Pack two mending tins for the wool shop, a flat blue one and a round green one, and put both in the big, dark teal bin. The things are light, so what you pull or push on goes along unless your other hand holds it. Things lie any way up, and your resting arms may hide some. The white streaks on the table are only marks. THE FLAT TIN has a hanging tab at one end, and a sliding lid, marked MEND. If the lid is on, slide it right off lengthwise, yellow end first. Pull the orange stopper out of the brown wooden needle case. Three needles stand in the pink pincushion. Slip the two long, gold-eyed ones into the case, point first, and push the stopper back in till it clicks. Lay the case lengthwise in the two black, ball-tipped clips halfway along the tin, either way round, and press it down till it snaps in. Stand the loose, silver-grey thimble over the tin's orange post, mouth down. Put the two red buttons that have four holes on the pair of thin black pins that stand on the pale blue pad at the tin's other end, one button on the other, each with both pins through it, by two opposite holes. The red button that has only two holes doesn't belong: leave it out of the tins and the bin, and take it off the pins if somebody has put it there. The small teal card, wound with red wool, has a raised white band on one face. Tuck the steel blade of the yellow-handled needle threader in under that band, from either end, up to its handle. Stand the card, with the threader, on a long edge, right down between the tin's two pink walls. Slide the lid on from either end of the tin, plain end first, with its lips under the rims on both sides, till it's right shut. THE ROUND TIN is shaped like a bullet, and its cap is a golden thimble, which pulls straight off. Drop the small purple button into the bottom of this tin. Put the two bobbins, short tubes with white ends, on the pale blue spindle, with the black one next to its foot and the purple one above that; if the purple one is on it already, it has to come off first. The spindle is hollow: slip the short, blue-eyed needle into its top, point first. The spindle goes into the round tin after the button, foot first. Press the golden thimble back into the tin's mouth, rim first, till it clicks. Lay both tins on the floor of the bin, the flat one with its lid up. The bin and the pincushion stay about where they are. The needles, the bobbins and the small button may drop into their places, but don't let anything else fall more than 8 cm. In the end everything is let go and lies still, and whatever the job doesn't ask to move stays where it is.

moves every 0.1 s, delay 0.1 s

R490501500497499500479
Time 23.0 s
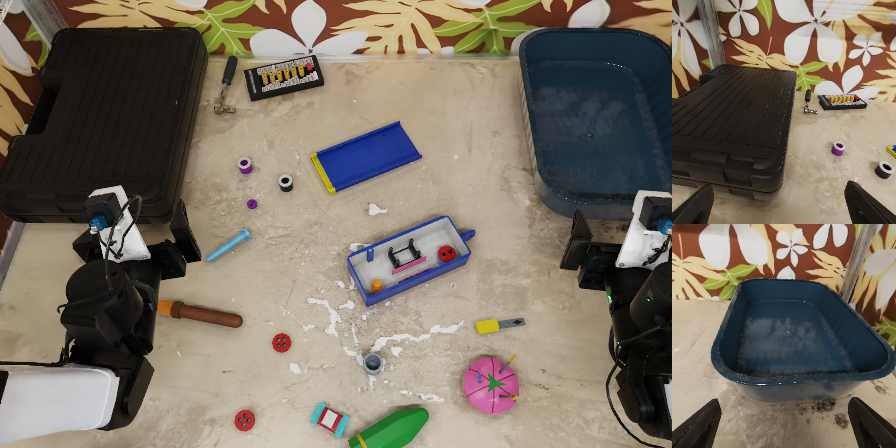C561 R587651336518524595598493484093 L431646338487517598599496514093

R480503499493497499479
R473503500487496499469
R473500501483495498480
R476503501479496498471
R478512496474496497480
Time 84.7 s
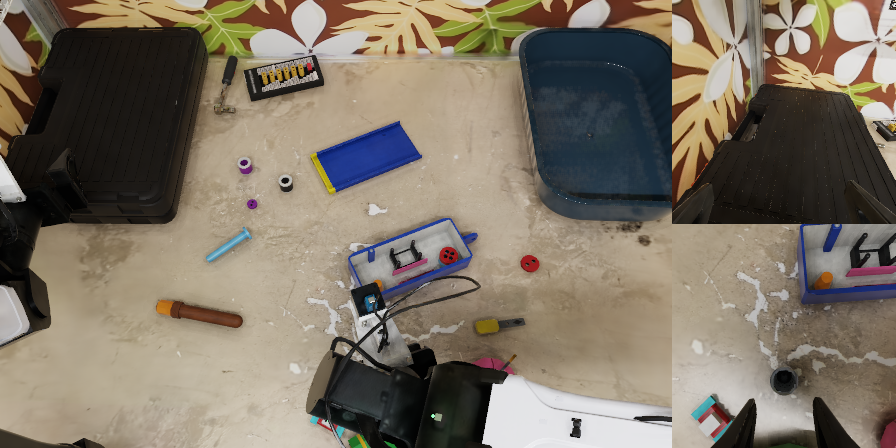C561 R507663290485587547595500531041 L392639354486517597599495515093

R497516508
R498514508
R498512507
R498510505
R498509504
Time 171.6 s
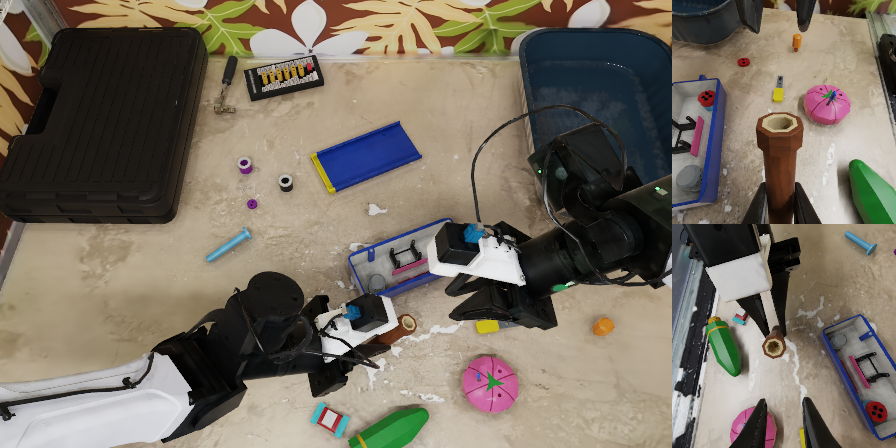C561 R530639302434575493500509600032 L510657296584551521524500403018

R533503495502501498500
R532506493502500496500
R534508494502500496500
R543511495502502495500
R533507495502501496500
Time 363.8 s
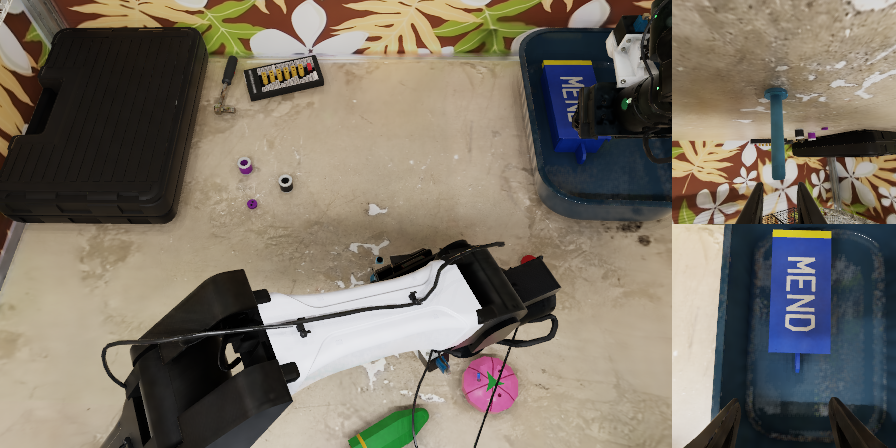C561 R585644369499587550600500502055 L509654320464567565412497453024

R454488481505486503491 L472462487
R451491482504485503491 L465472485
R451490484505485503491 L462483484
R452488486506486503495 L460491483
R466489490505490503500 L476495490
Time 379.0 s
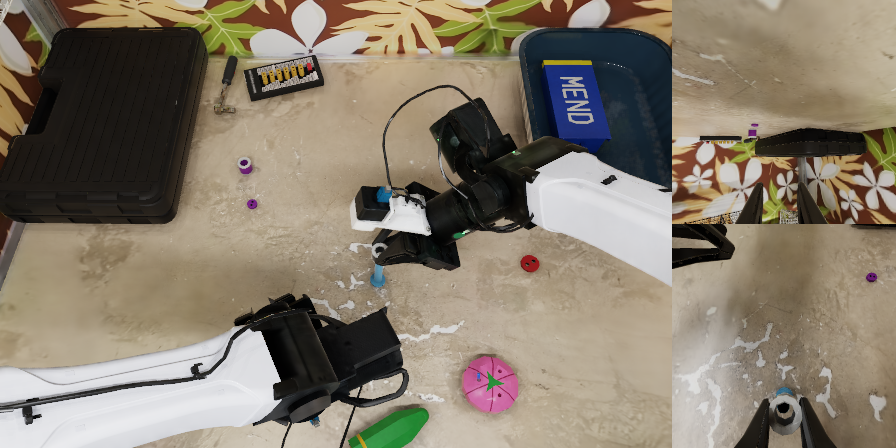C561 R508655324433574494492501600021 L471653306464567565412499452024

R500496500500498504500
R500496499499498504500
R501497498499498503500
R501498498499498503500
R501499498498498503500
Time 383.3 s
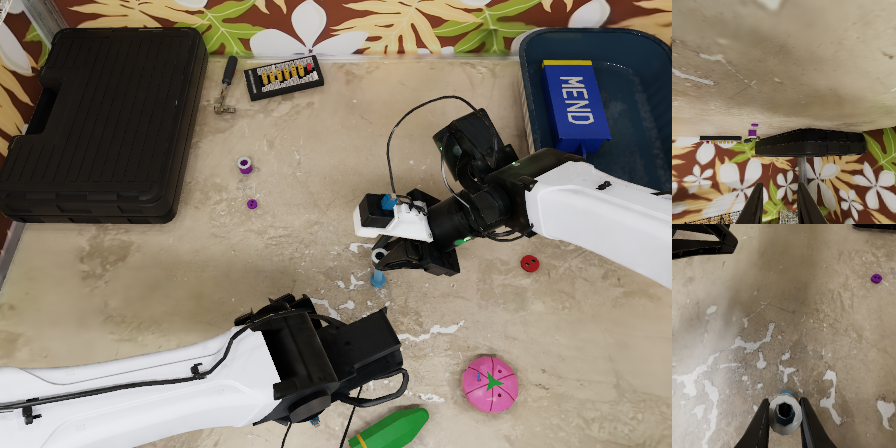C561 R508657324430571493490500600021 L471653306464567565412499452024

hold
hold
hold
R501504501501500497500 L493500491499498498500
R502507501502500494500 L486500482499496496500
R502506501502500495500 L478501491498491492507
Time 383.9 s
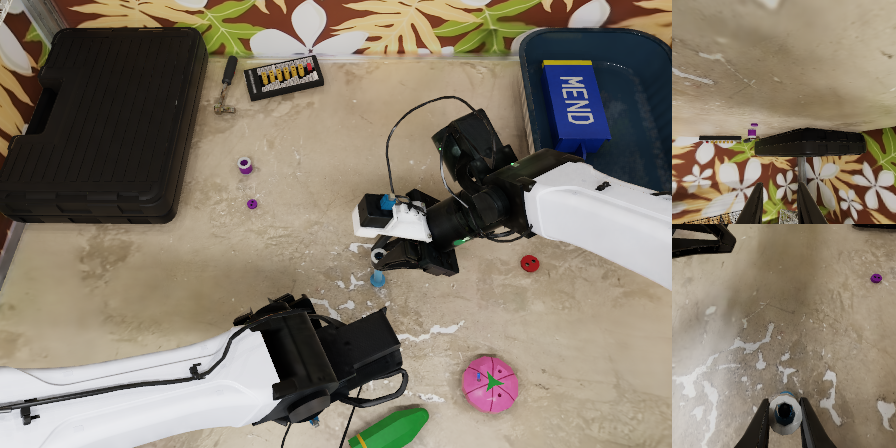C561 R508658324431572493491500600021 L469652305465567565413501451024

R502503501501500496500 L473504503495486488507
R502500502 L477506517494482485507
R502500502 L483507524494481484500
R501499501501499499514 L493508526494484483505
R501498502501499499509 L500506529494485481500
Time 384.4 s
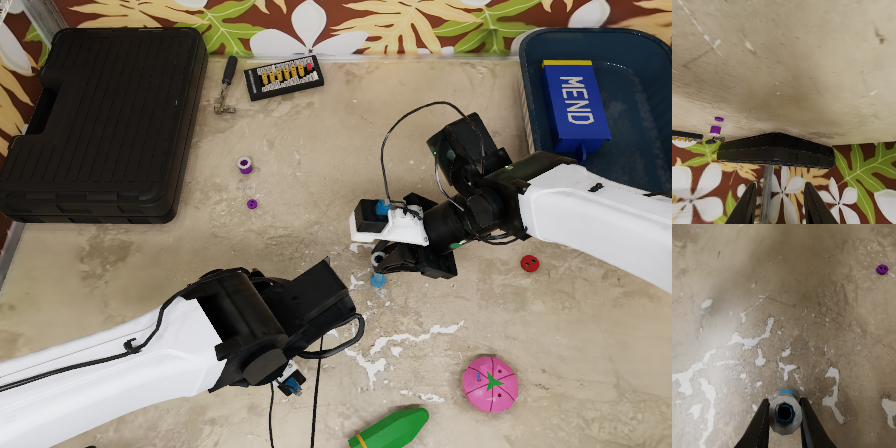C561 R508659323433574493491501600025 L458652310460575552429511431035

R500497502 L503506531495485480500
R500497503 L504508531494486480500
R501488503 L504509531494486480500
R503480503501500500500 L504508532494486480500
R513476506 L505508533495485480500
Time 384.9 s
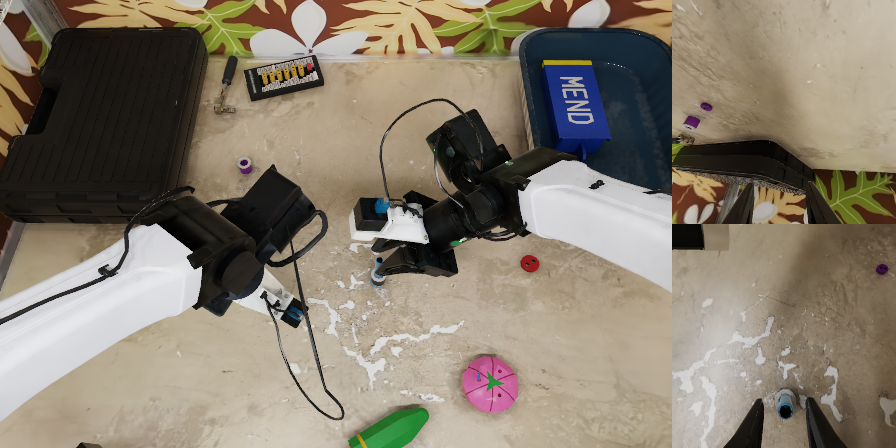C561 R508657324434575493490501599030 L454652324467587538453520414037

R524474508 L505507533495485480500
R536478511 L506507530496485480500
R543481512 L505508526496486482500
R541483509 L506508521496488484500
R539484507501498503500 L506509520495488484500
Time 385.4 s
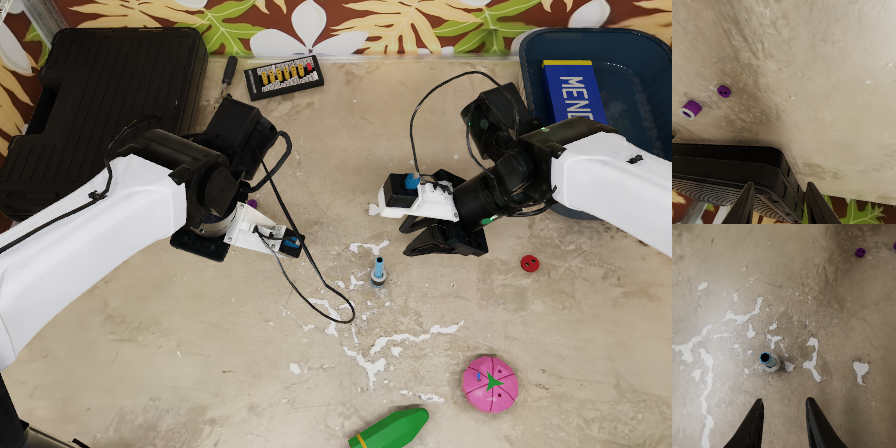C561 R521654330436577495493501600030 L452652335476592530473524407037

R537485506501497504500 L506509520495487484500
R536486507500497504500 L505508521495487485500
R537489507500497504500 L505508521495487485500
R537494506498497503500 L505509521496487484500
R536498504497496503500 L505509520496488485500
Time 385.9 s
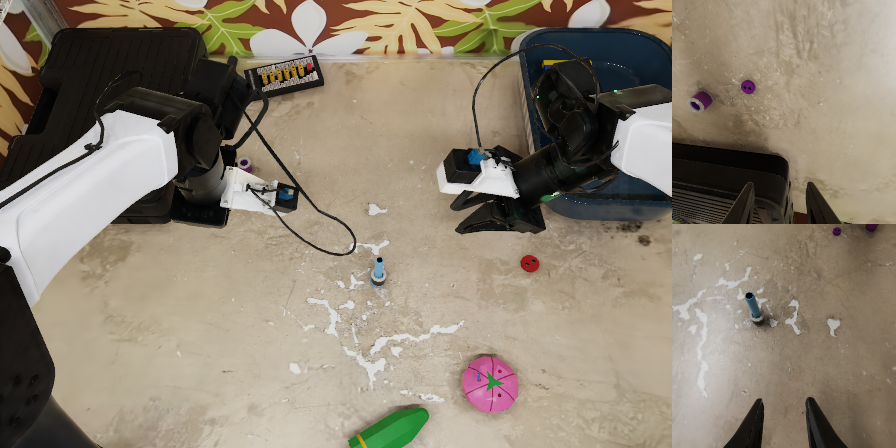C561 R538651336436577498494497600030 L451652344485596523493523403037

R534499503496496503500 L505510523495486483500
R532497502497497504500 L506510528495484481500
R519496497497497504500 L507511532494481479500
R507496493497498504500 L508513532494480479500
R499496491497498504500 L511514531494480478500
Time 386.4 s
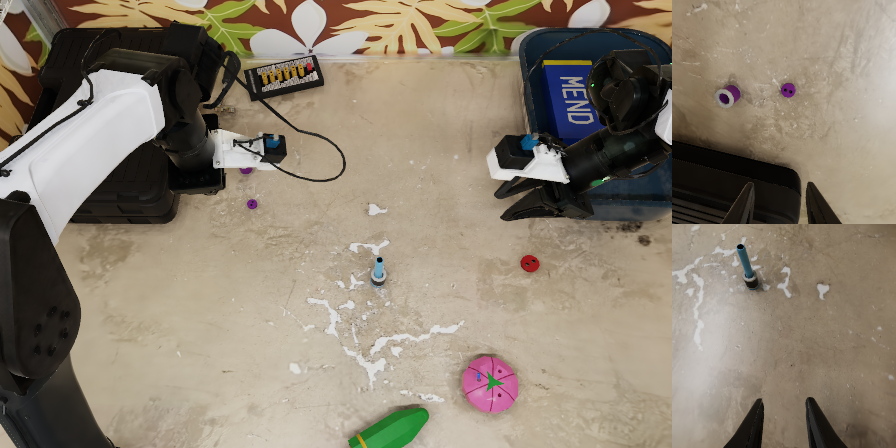C561 R551651340436577497492498600030 L449653356498598518517518403037

R496496492497499504500 L513515529493481478500
R496496493497499504500 L515516527493482479500
R496496494497500504500 L515516524494484481500
R496497495497500503500 L515515519495487483500
R498498497 L514513513495490486500
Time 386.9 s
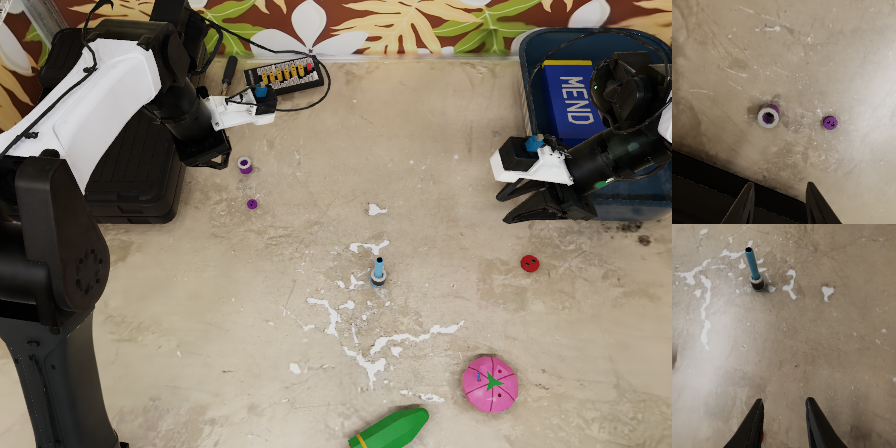C561 R550651338434575495491500600030 L451657368513598514541508409037

R499499498 L512513512496493489500
L511514510497496492500
L510516509498497493500
L509517508498497493500
L509516510498498493500
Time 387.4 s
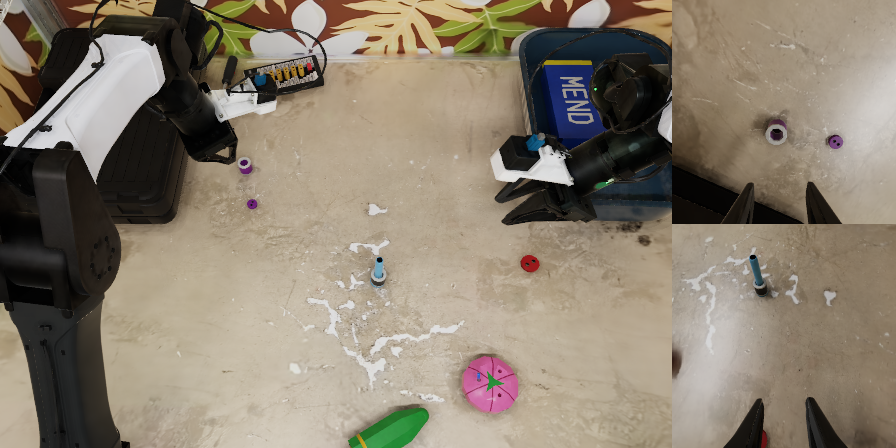C561 R550650338433574494491500600030 L452659370517598513546504411037

L509516511499498494500
L508514511499498494500
L508512508499498494500
L507510507500499495500
L507510506500499495500
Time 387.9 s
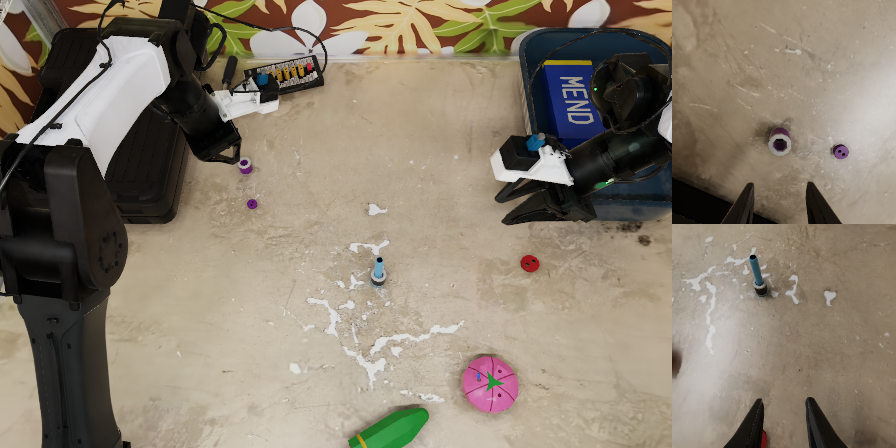C561 R550650338433574494491500600030 L453661372518598512547503412037

L507510505500500495500
L507510505499500495500
L505509504499500496500
L504506504
L502501503
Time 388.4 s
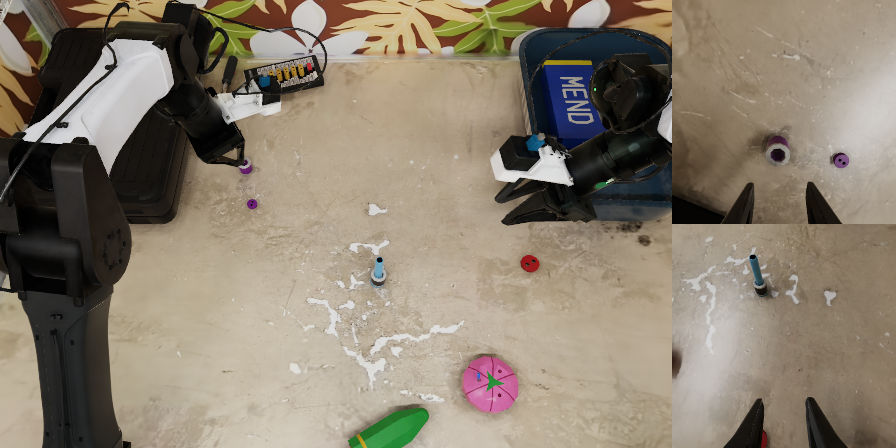C561 R550650338433574494491501600030 L454664372521597510548499412037

L501497503
L500497503
L500498501
hold
hold
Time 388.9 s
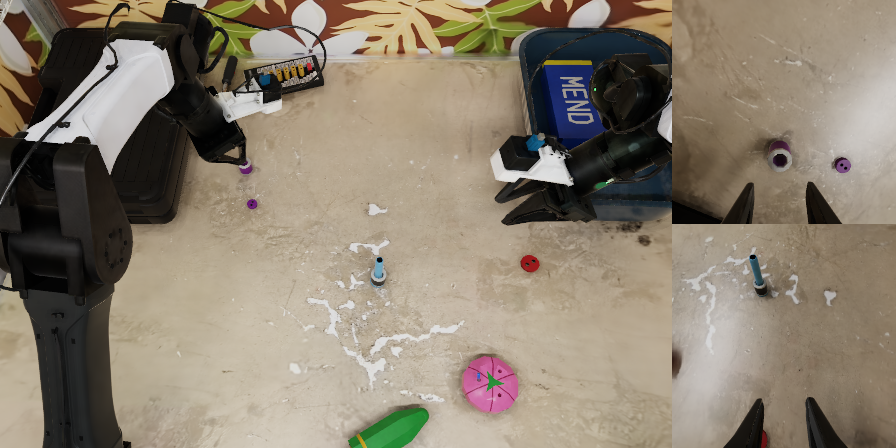C561 R550650338433574494491501600030 L454663373522597512548500412037

hold
L503508500
L506514501500501500500
L507517501
L506522499
L505524497
L505522496
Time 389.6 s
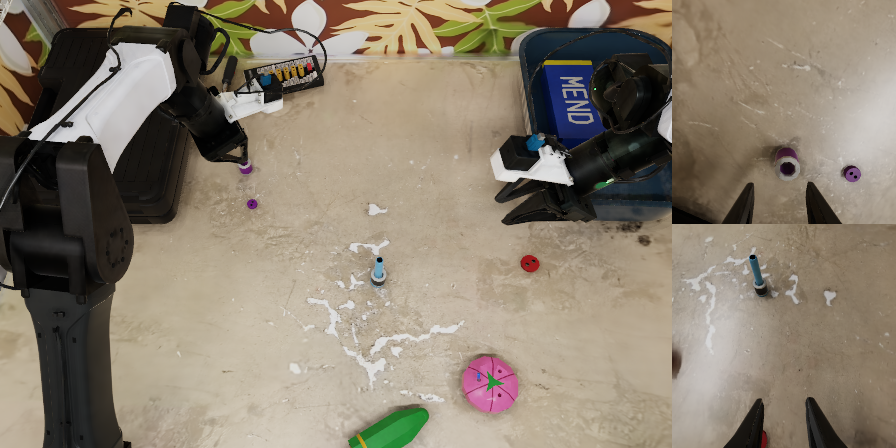C561 R550650338433574494491500600030 L455667375523596514548501412037

L505518495
L505516495
L505517495
L505518495
L506519495
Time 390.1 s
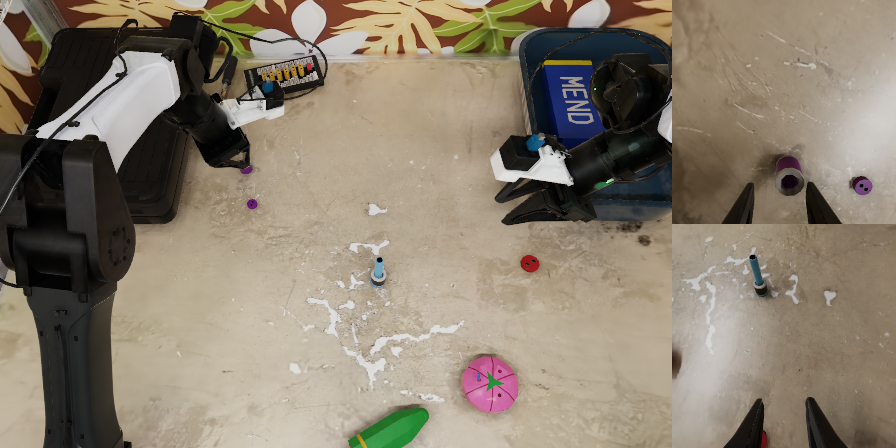C561 R550650338433574494491500600030 L455669375523596514548502412037

L506516494498502500500
L505513494498502500500
L505510494498502501500
L506508494
L506508494498502500500
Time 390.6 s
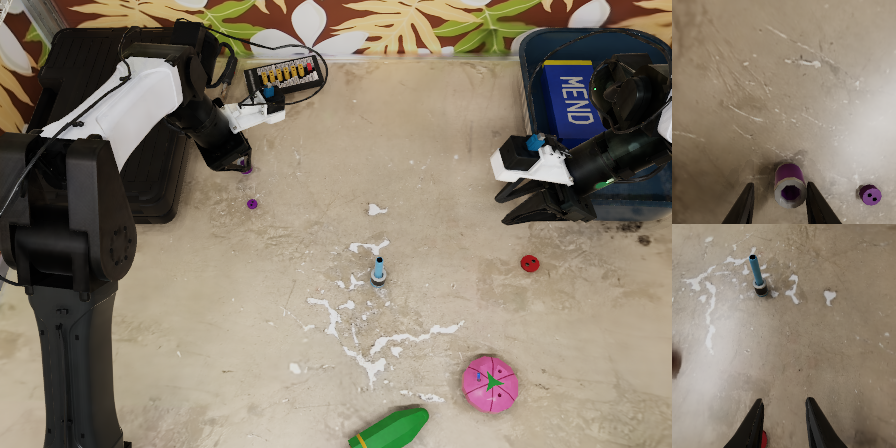C561 R550650338433574494491500600030 L455671375523596514548502412037

L505508494498502501500
L504507494498502501478
L503505496498501500478
L501504498499501500489
L500504498499500500495
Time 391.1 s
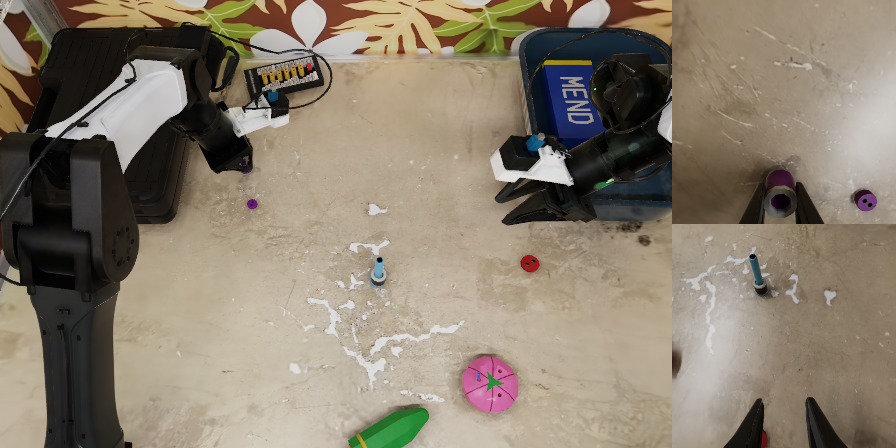C561 R550650338434575494491500600030 L456673374523597513547501412021

L500503498499500500495
L500503498499500500495
L500504498499500500505
L500504498
L500503498
L500503498
L500503498
L500503498
L500503498
L500503498
L500503498
L500503498
L500503498
L500503498
L500503498
L504492495
L507481492499501500500
L518477482499507500500
L528472474500512500500
L533469468500515500500
L534465468501518500500
L531461472503519499500
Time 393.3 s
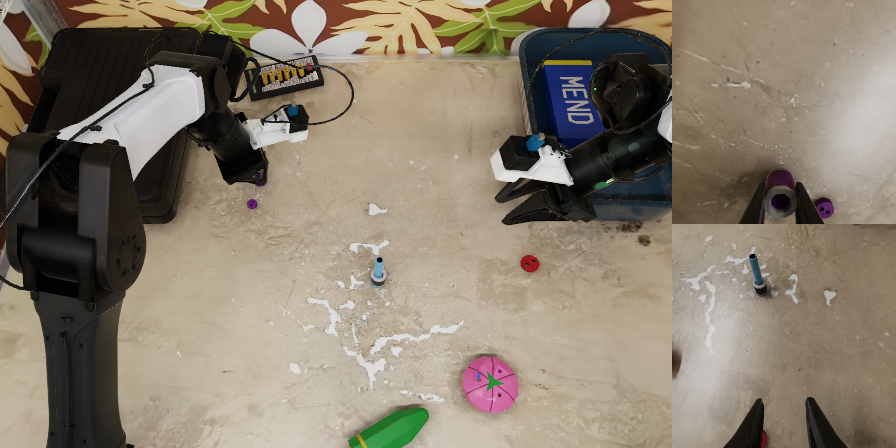C561 R550650338434575494491500600030 L467672363523597504533496406021

L524459479505517498500
L525456479506518498500
L527456478506519497500
L526458478506518497500
L528459476505519497500
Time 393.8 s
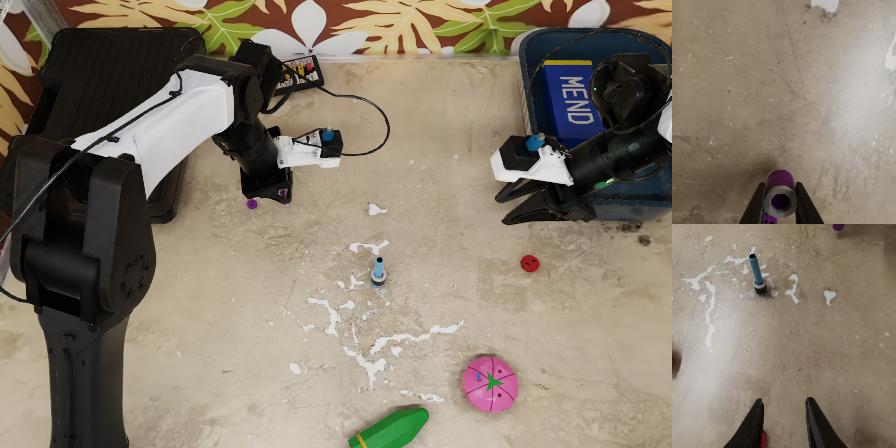C561 R550650338434575494491500600030 L477667354523597499512496401021

L528459474505520497500
L525460477505518497500
L527460474505518497500
L527459473505519497500
L525461475504517497500
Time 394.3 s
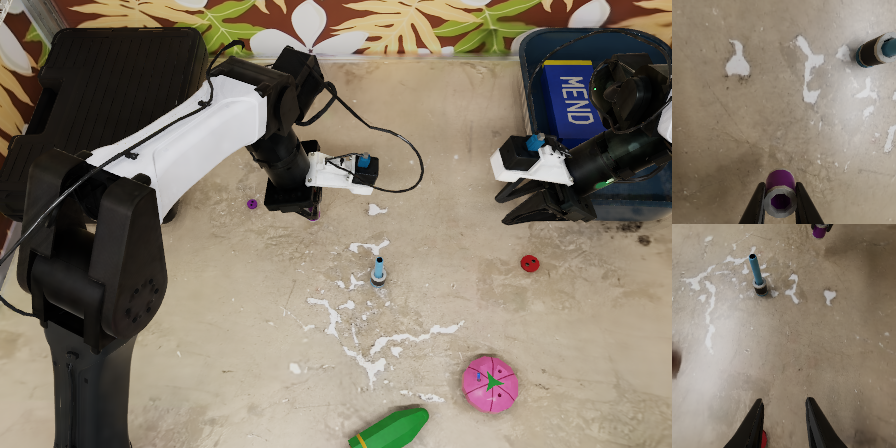C561 R550650338434575494491500600030 L488663344523597494489496401021

L526461474504518497500
L527460474504519496500
L525458478505518495500
L528455478506518495500
L528454478506518495500
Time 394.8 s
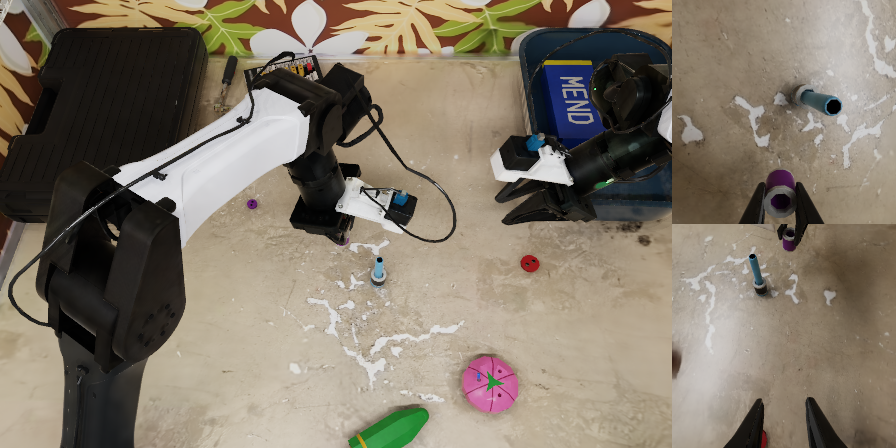C561 R550650338434575494491500600030 L499660332520597486466494406021

L526455479505517495500
L517459485505512495500
L512466488504508495500
L510471489503506496500
L511471489504505496500
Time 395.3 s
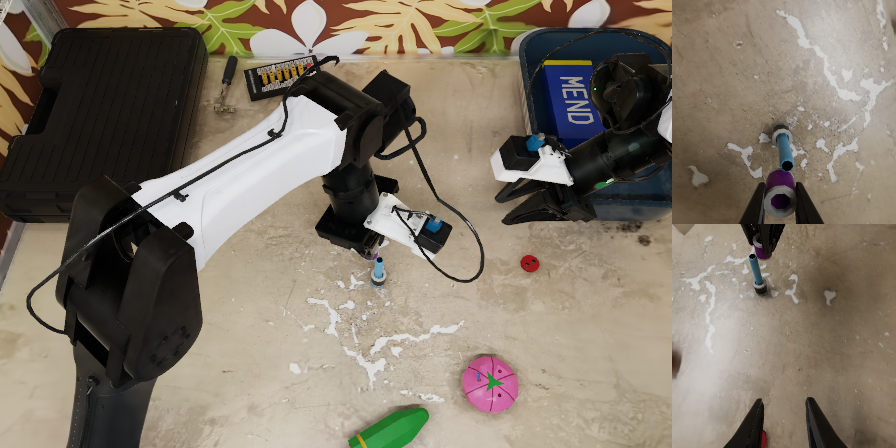C561 R550650338434575494491500600030 L506656326519597484452495413021

L512471489504505496500
L509475494504504495500
L504478499504502495500
L501481502504501495500
L500482502504500495500
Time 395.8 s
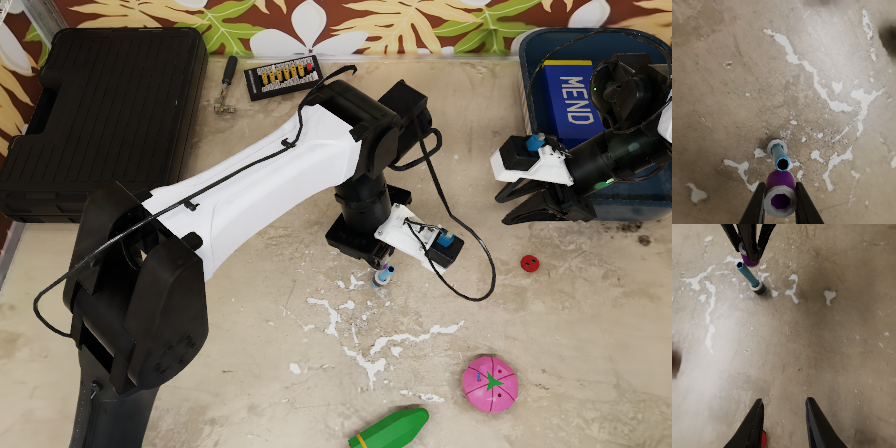C561 R550650338434575494491500600030 L509657322518597483448495415021

L500482503504500495500
L501479504504500495500
L502477505505500495500
L502477504505500495500
L501478504504500495500
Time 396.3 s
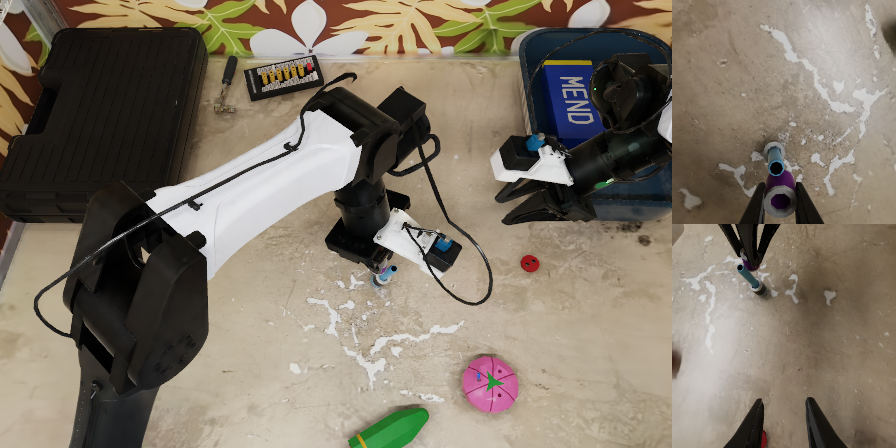C561 R550650338434575494491500600030 L509658322518597483448495415021

L501478503504500495500
L501477503504500495500
L501477503504500495500
L501476503504500495500
L501476503504500495500
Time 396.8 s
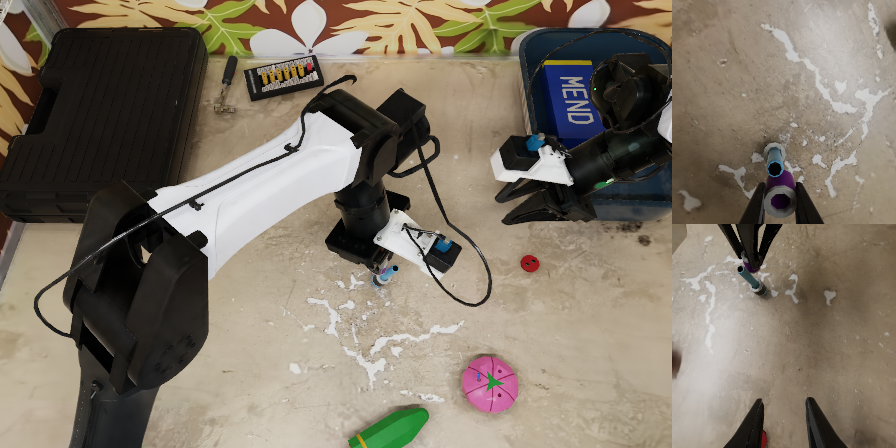C561 R550650338434575494491500600030 L509659322518597483447495415021

L501477503504500496500
L501482502503500497500
L500489501
L500496501
hold
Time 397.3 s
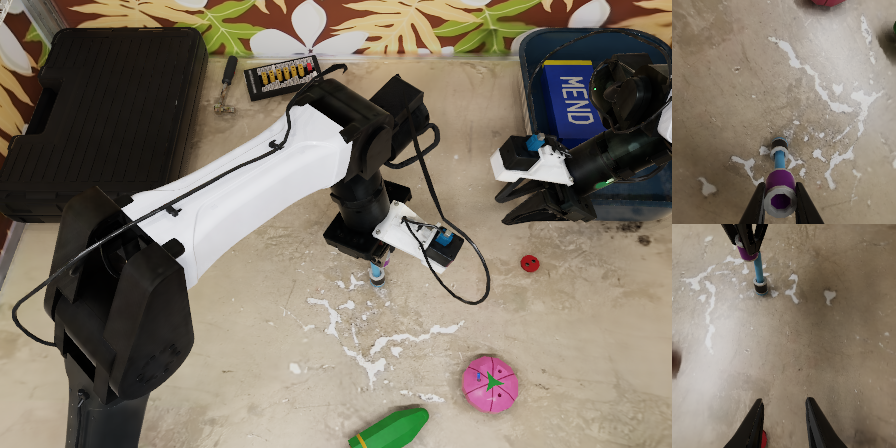C561 R550650338434575494491500600030 L510653322522597486447500415021

hold
hold
hold
L500502501
L500502501
L500502501
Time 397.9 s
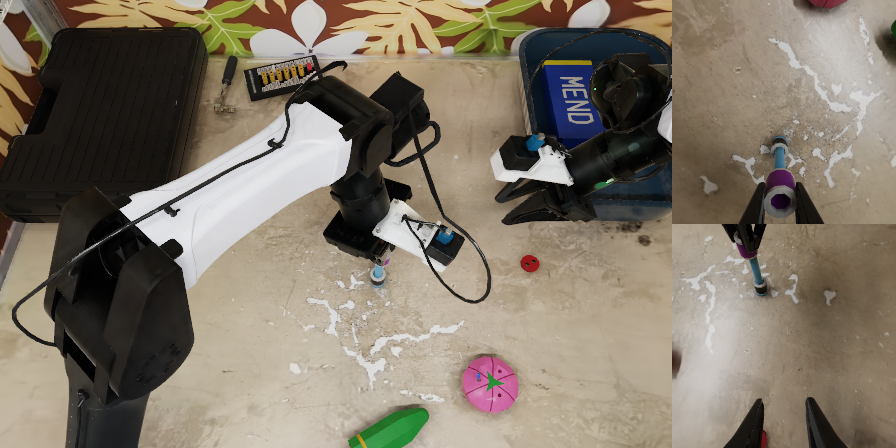C561 R550650338434575494491500600030 L510652323522596486447500415021

L499503500
L499503500
L499503501
L499503501500498500500
L498503501499496500500
L497503501499494500500
L497504501499493500500
L498504500499495500500
L500501500500496499500
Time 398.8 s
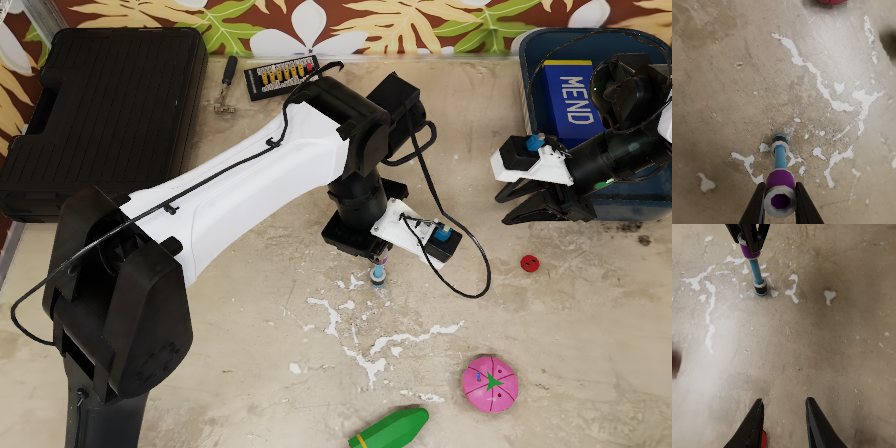C561 R550650338434575494491500600030 L509654323522597486450499413021

L500499500500497499500
hold
hold
hold
L500498499
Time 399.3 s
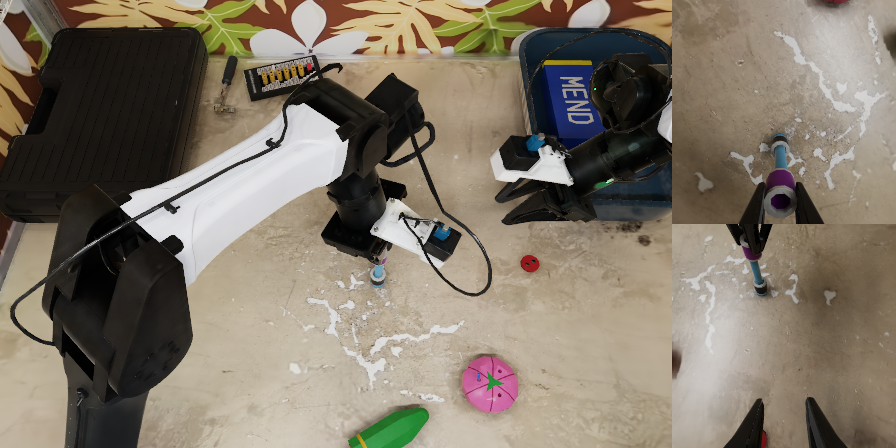C561 R550650338434575494491500600030 L509654323522596486452498412021

L501497499
L501496500
L501497500
hold
hold
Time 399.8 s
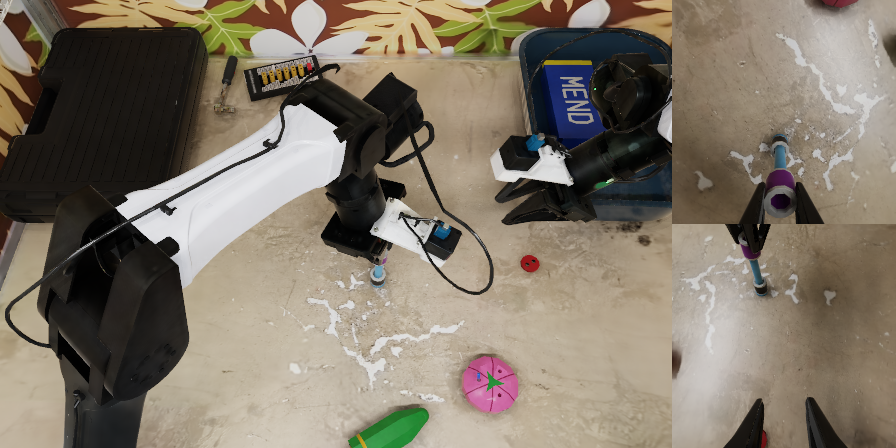C561 R550650338434575494491500600030 L509653323523596487453499412021

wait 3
L500502499
L500502499500499500500
hold
hold
L501499501
L501500500
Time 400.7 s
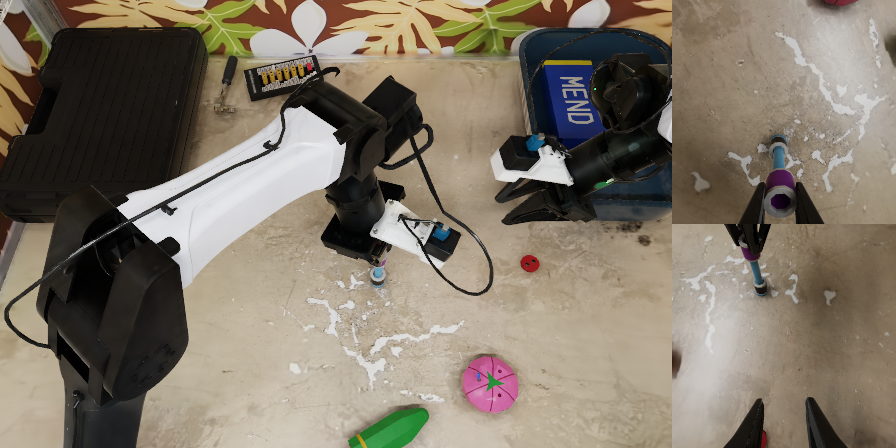C561 R550650338434575494491500600030 L509654323524596487453499412021

L500501500
L500503499
L500503500
L500503500
L500503500
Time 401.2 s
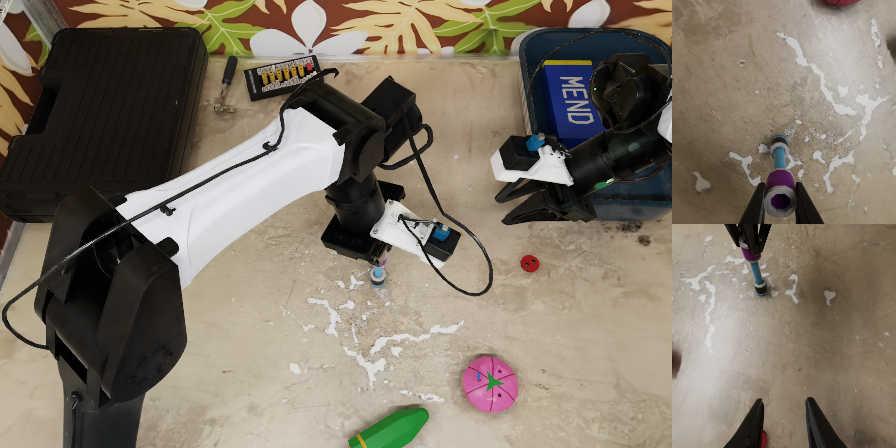C561 R550650338434575494491500600030 L509654323524596487453500411021

L500504499
L500505499
L500505499
L500504500
L500503500
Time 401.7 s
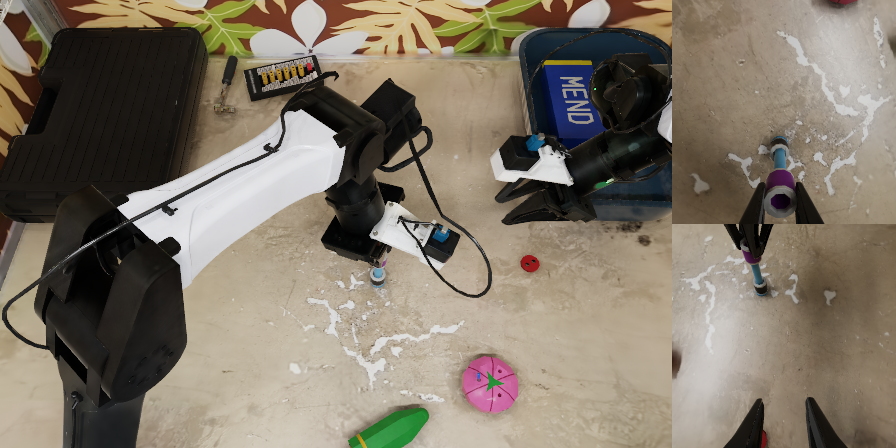C561 R550650338434575494491500600030 L509656323524596487453500411021

L500502500
L500502500
L500502499
L500502499
L500502499
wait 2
L500504500500498500500
L500507500500496499500
L500505500500497499500
L502500501
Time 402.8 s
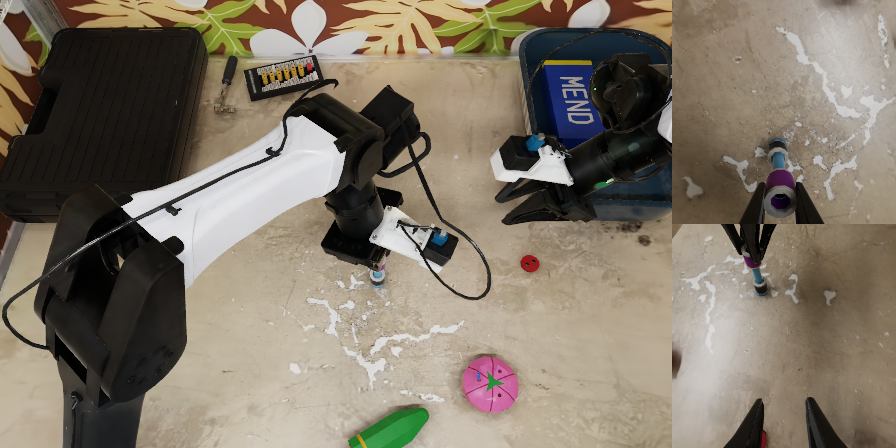C561 R550650338434575494491500600030 L508659322523596487456498410021

L504495502
L503495502
L502496501501499499514
L501496501501499499509
L501496501
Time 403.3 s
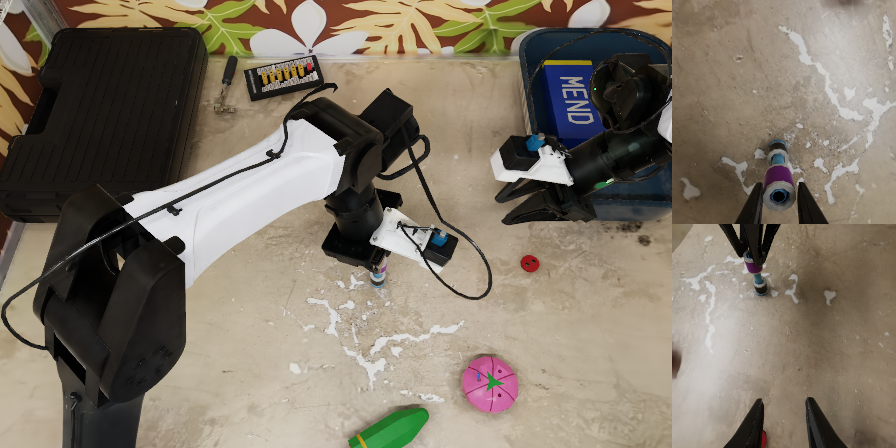C561 R550650338434575494491500600030 L509658323525596488457500410031

L501497501
L500500500
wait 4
L499491500
L499482500
L492474494
L485469489
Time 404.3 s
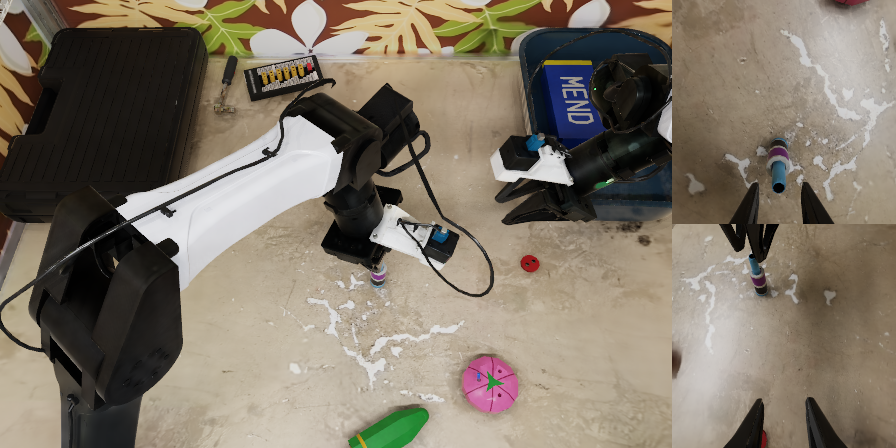C561 R550650338434575494491500600030 L509655323525596488457500410030

L474473479
L465481472
L462491471497501502500
R498500493500499499495 L463495473497502502500
R496501485500499497495 L465495474498502502500
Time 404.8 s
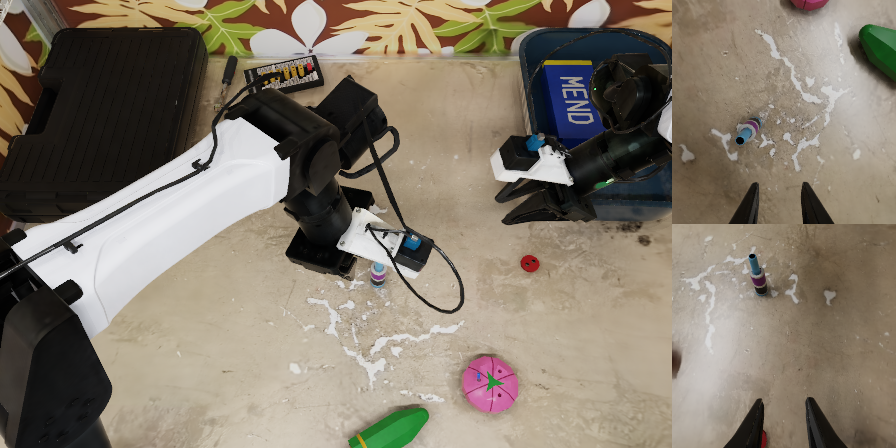C561 R550650338434575494491500600028 L498645314526596489459501409030

R495501479500499496500 L466495474499502502500
R492499470502498491493 L466494473499503501500
R492494468504498488493 L465494473499503501500
R492493467505498486500 L465495474499503502500
R494495467505498484500 L465496472498503502500
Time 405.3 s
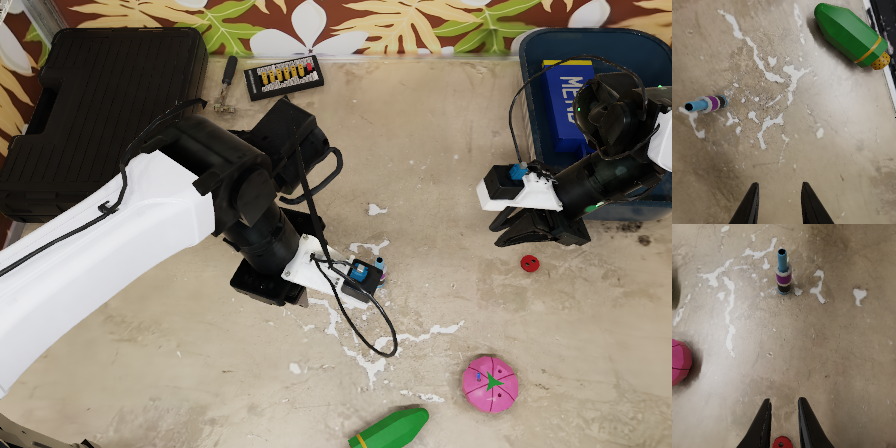C561 R545651325443582490486502599019 L483641303527596490459502409030

R495499466504498483500 L464496471498503502500
R497501467503499483500 L465497471497503502500
R497501464503499482500 L468497473497503502500
R497501462503499481500 L472497475497503502500
R498501467503500483500 L478500480497503502500
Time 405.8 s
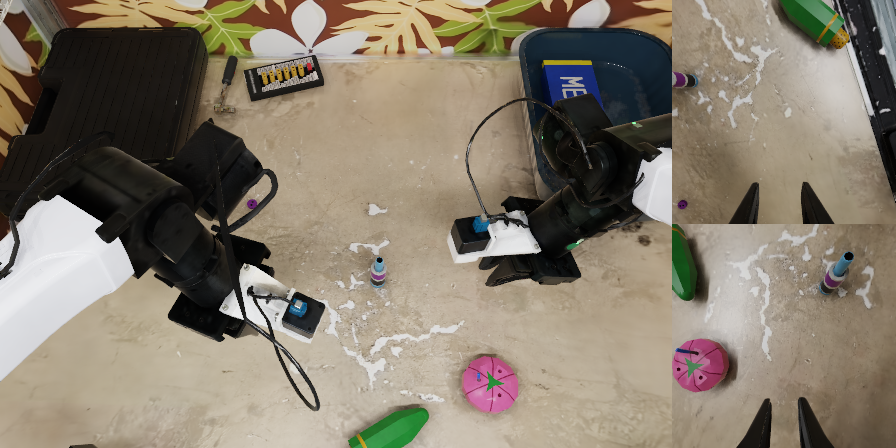C561 R541651312460591489480503598019 L472638295527596492459504409030

R499500466503500483500 L486502486496503502500
R501501463503501481500 L493504491496503502500
R502502464502501483500 L496505494496503502500
R503501466502501484500 L496505495496503502500
R505501472502503485500 L497505495496503502500
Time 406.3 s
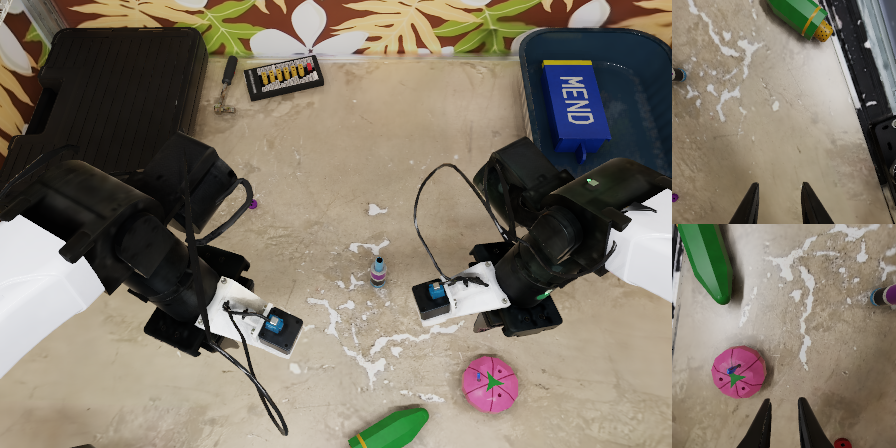C561 R537652299478597490475504597019 L469638293527596491458503409030

R506501475502503486500 L497504496497502502500
R505501477501502488500 L497504497497501502500
R507500481501502490500 L498504498497501502500
R508500487501502493500 L499504499
R508502489501502495500 L499502500
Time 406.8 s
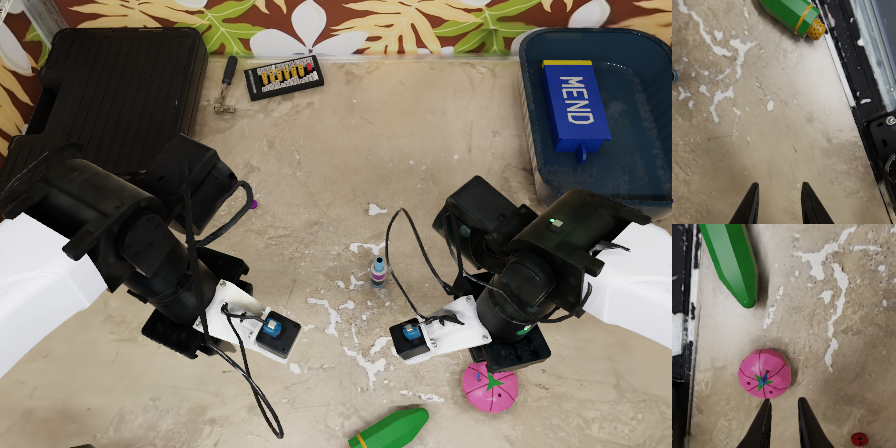C561 R535652291491599491476507597019 L468639292525596488457500410030

R508503490501502496500
R507504489502501496500
R505504489502501497500
R504504490502501498500
R503503493
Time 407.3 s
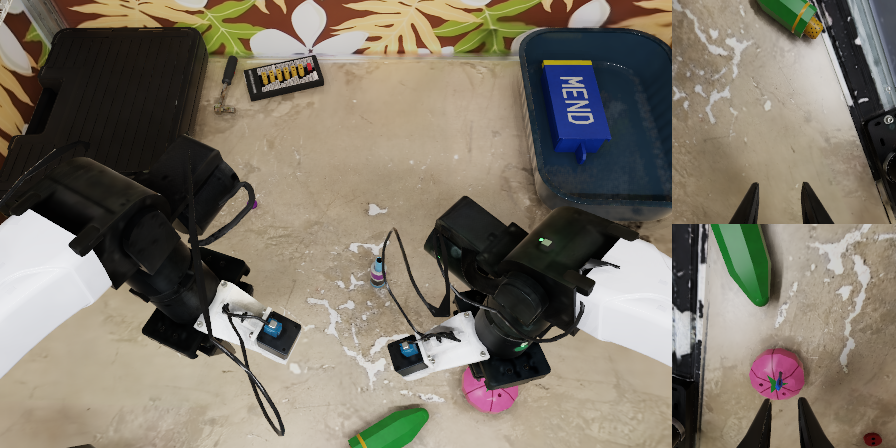C561 R536654287495599490476509597019 L468639292525596487457499410030

R502501497
R502500499503500500500
R502499500503500500500
R502499499
R502499499
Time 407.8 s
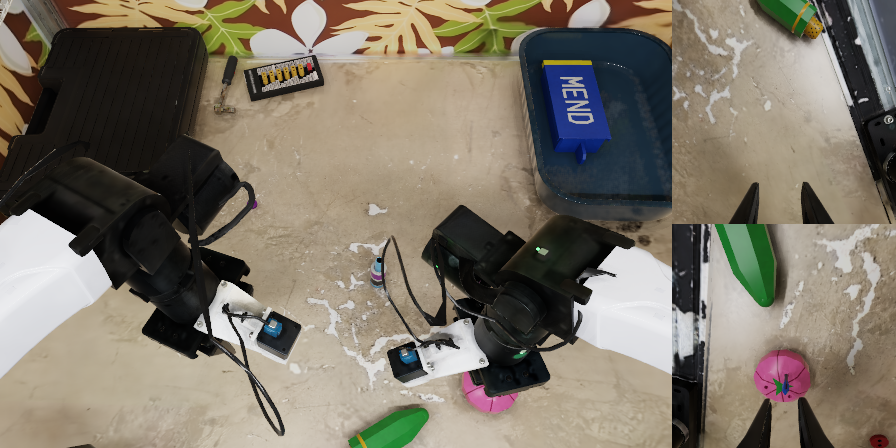C561 R536655287496599490477509597019 L468639292525596487457499410030

R502499499
R502499500
hold
hold
hold
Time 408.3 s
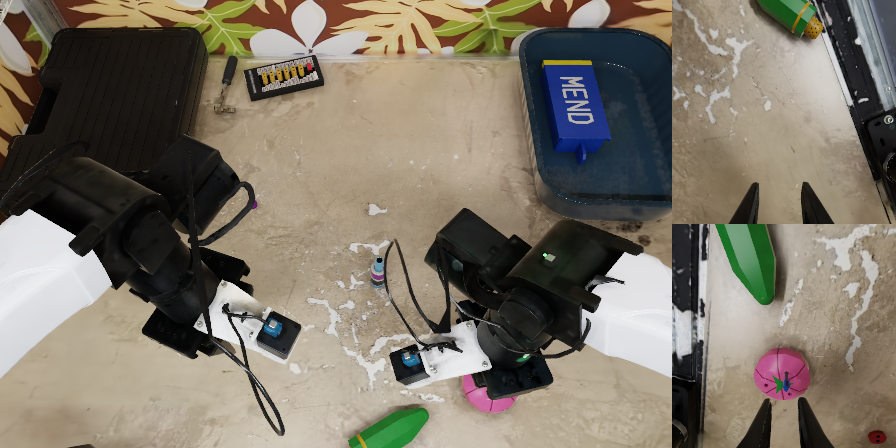C561 R537655286496600492477507597019 L468639292525596487457499410030

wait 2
R501506501
R502511502500502500500
R503512502
R502511503
R501510504
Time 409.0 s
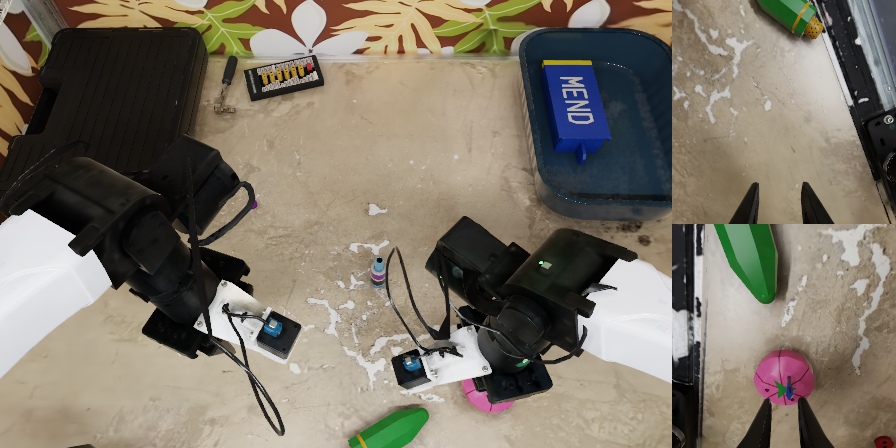C561 R538658286496600492477507597019 L468639292525596487457499410030

R501510504
R501508504
R501508504
R501509504
R502510503
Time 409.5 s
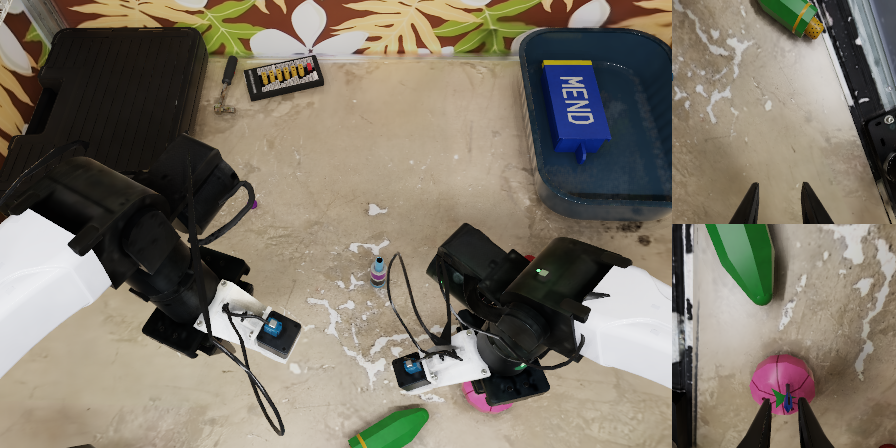C561 R538661286495600493478506597019 L468639292525596488457500410030

R502508503
R502506503
R501504503
R502504502
R502504502
